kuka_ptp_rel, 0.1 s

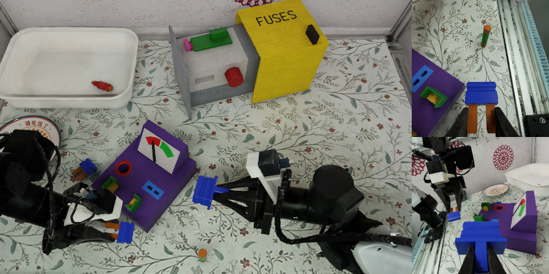R joints 33 78 17 51 -45 11, 203 -28 162, 19 98 -10, 94 -21 -28, 12. L joints -3 72 47 -72 44 89, 149 179 126, -14 -69 -72, -99 7 12, 28. Camera 15 5 708, 49 -1 -87, -1 -100 0

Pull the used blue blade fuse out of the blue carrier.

R: GRIP(0.0)
L: PTP_REL {A1 1.90, A2 -0.92, A3 -2.07, A4 0.82, A5 -0.88, A6 2.28}
L: GRIP(0.0)
